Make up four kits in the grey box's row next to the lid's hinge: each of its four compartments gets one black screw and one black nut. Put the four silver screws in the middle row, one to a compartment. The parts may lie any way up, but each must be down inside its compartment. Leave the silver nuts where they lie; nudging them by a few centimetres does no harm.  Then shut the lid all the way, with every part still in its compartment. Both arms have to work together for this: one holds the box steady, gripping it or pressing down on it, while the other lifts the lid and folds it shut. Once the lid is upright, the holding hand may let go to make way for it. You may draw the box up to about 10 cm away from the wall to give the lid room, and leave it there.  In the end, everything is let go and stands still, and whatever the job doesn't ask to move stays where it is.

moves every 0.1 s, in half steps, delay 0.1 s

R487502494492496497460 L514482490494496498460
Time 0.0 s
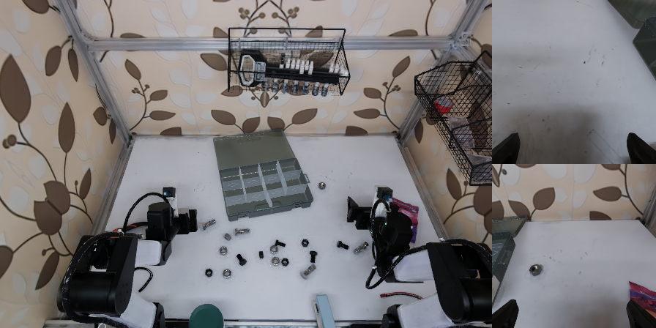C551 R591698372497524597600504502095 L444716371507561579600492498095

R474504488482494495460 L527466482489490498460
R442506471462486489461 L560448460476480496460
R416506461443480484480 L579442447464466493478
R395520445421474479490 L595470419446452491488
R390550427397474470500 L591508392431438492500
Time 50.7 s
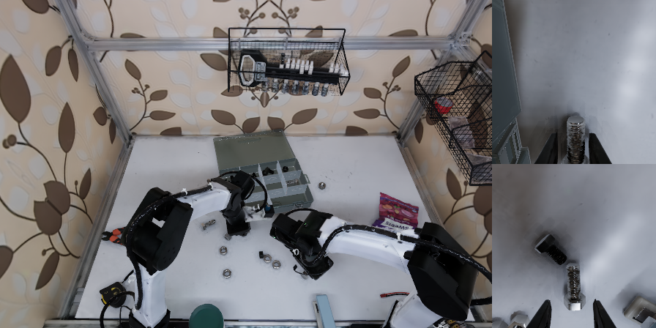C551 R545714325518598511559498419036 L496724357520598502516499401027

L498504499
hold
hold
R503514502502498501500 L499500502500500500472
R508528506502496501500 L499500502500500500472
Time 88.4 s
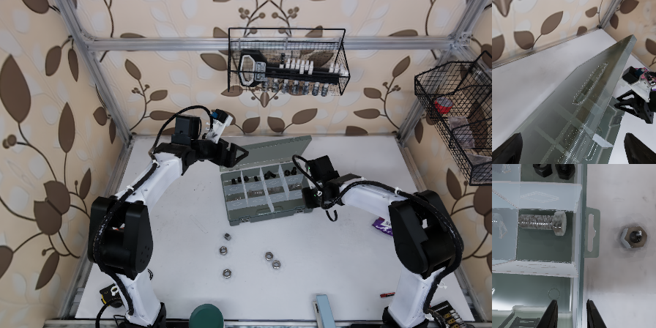C551 R554712382490588546598499522025 L492670398572551548567468433090

R572452464502504504500 L516512443497500512500
R594478464 L523526415491498518500
R607488465497506501500 L529534399486498522500
R599484470 L530554393481496526500
R588480472 L528572393477492528500
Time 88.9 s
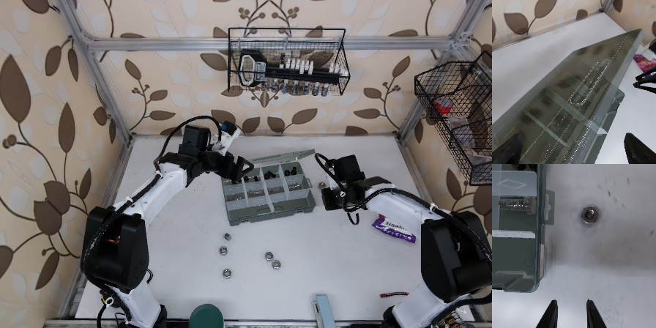C551 R570707375493588546598498519025 L497675385566560545570474433090

R572480478504498505500 L517590406474488528500
R558484481502496504500 L510596420474484528500
R532486488502496504500 L502594439476482525500
R516490491502498504500 L498592448480482523500
R504490493 L495588463482482519500
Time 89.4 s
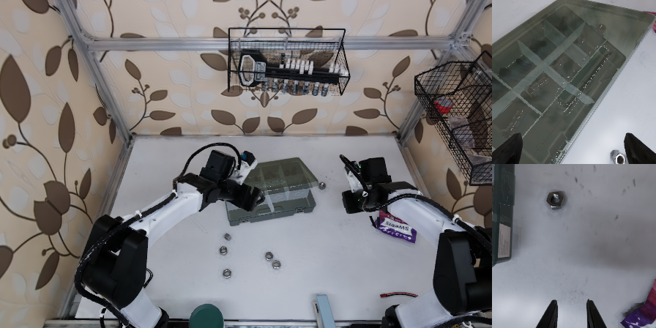C551 R580705372492588546598498520025 L503693369553576538576478438090

R506490494504502505500 L496588473483484518500
R507488497504502505500 L498582489488486514500
R507488497504502505500 L498580492489488512500
R506488502504504505500 L496560495493490507500
R503494499 L497542498495492504500
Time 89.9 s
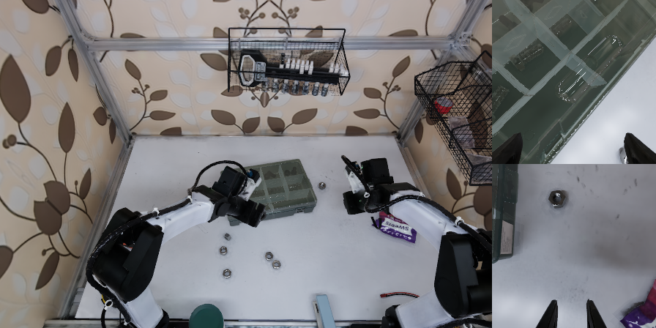C551 R581704372491588547598499521025 L503707365544583534580481444090

L497522501496492502500
L497520498496494502500
L494522494493494503500
L496520492493496503500
L494520491493496503500
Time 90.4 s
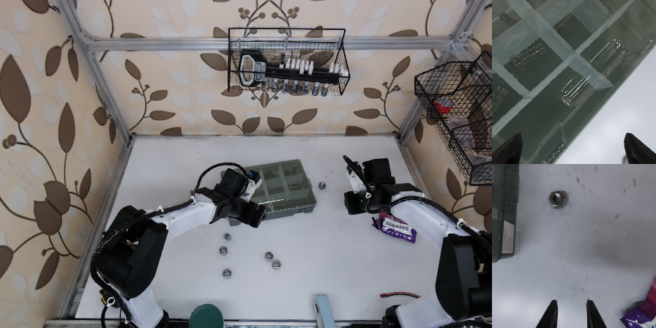C551 R581704371490588547598500520025 L503707366544583536581481444090

L494520491493496503500
L494520491493496503500
L495520489493498503500
L493520488493498503500
L493520488492498504500
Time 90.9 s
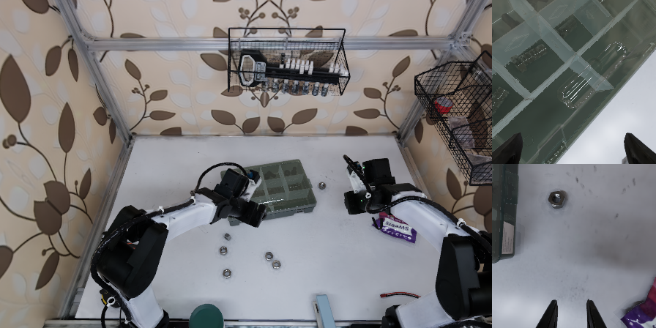C551 R581704371490588547598501520025 L504707367543582537582481446090

L493520488492500504500
L492520487492500504500
L492520487492500504500
L492504487492500504500
L490490486492500504500
L479460477492500504500
L467430466492500504500
L453410455493500503500
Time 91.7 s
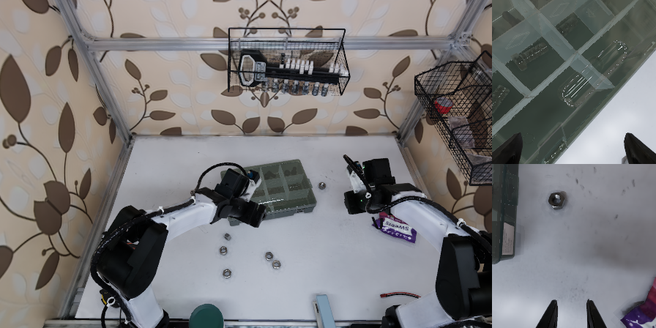C551 R581704372490587547598500520025 L502707364541585534583482447090

L448392456
L457404467506502494500
L462428475506502494500
L478454483505504496500
L486472488
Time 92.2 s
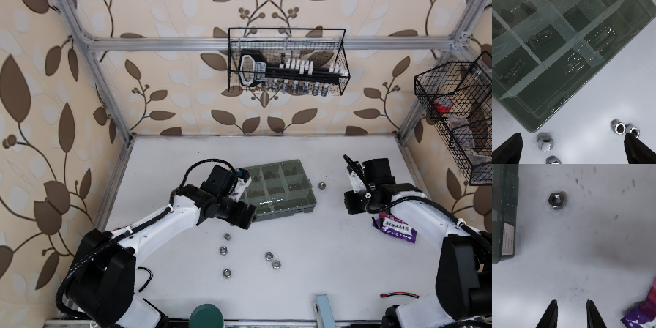C551 R581704372490587547598500520025 L495695358540585534583481448090

L493476493502504497500
L495472497505504496500
L496472499505504496500
L497470501506504494500
L499472502506504494500
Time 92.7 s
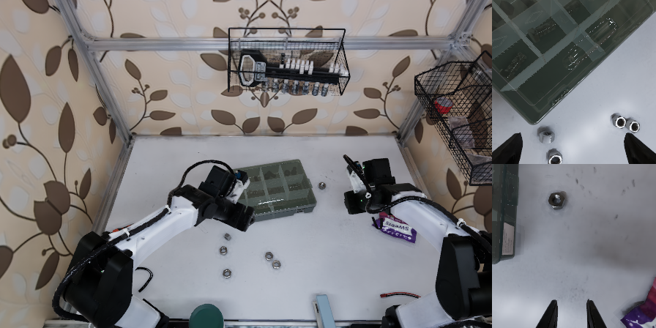C551 R581704372490587547598500520025 L494696356540586532583481448090

L501476503506504494500
L502484504
L502492504
L502496504
L502496504
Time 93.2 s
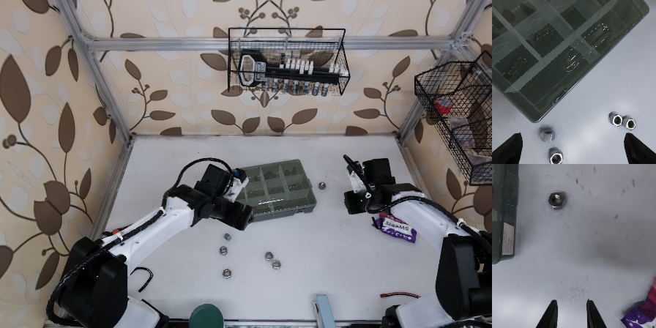C551 R581704372490587547598500520025 L494693356542584533582480446090

L502496504
L501496506
L502496504
L502496504
hold
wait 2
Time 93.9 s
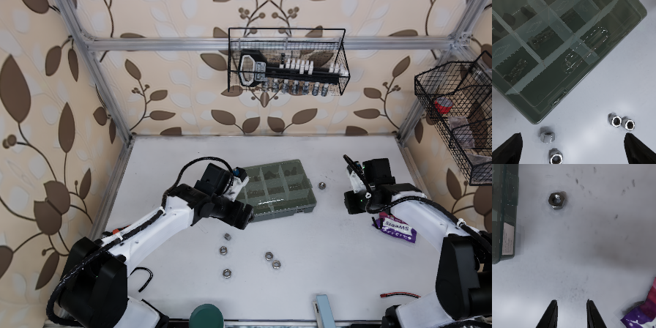C551 R581704372490587547598500520025 L494692357543584534582480446090

hold
hold
hold
hold
hold
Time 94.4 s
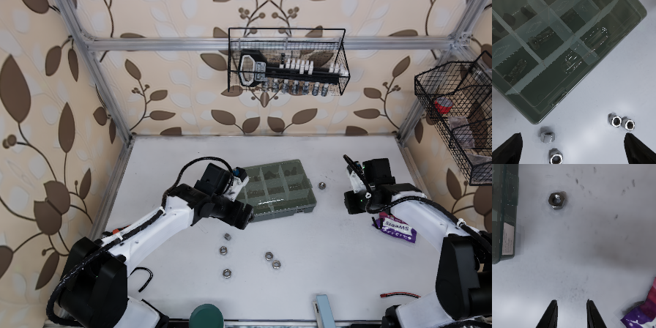C551 R581704372490587547598500520025 L494692357543584534582480446090

hold
hold
hold
hold
hold
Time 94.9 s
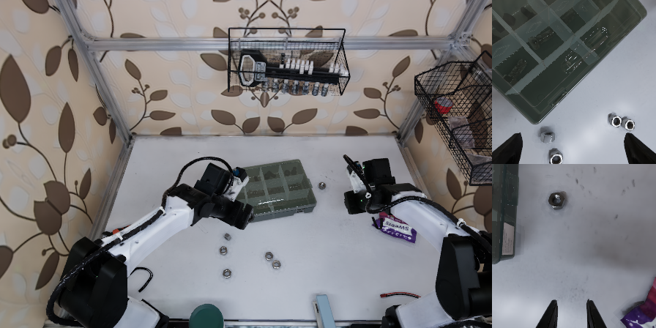C551 R581704372490587547598500520025 L494692357543584534582480446090

done
